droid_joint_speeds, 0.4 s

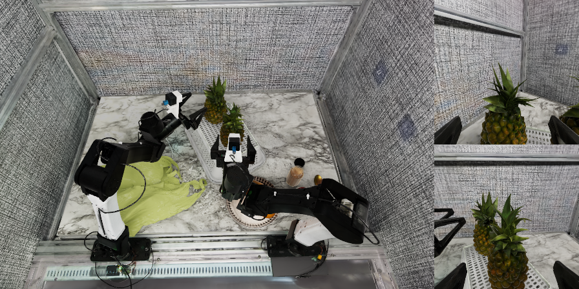R joints 62 78 33 52 66 -5, 284 -91 274, 100 -7 5, -7 -100 -1, 92. L joints -21 110 57 67 29 -7, 451 35 275, 60 -77 20, -79 -61 1, 92. Camera -183 -37 961, 55 0 -84, -2 -100 -1

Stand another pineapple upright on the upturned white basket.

done
